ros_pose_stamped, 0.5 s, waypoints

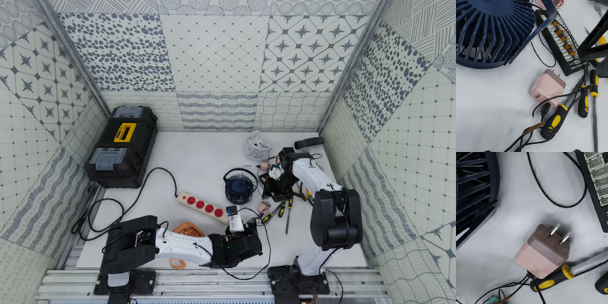R 285 -227 95, -8 33 -94, -4 -94 -33, 53. L 187 -130 90, 77 -37 -51, -8 -86 51, 50. Camera -100 -50 884, 62 0 -78, 0 -100 0
right_pose: {position: {x: 0.2855, y: -0.2270, z: 0.0953}, orientation: {x: -0.985, y: 0.015, z: 0.045, w: 0.168}}
right_gripper: {position: 0.0531}
left_pose: {position: {x: 0.1869, y: -0.1299, z: 0.0904}, orientation: {x: 0.866, y: 0.079, z: 0.424, w: 0.255}}
left_gripper: {position: 0.0504}

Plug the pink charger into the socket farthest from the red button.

right_pose: {position: {x: 0.3127, y: -0.2275, z: 0.0895}, orientation: {x: -0.982, y: -0.012, z: 0.010, w: 0.189}}
right_gripper: {position: 0.0519}
left_pose: {position: {x: 0.1830, y: -0.1446, z: 0.1062}, orientation: {x: 0.831, y: 0.126, z: 0.465, w: 0.279}}
left_gripper: {position: 0.0511}
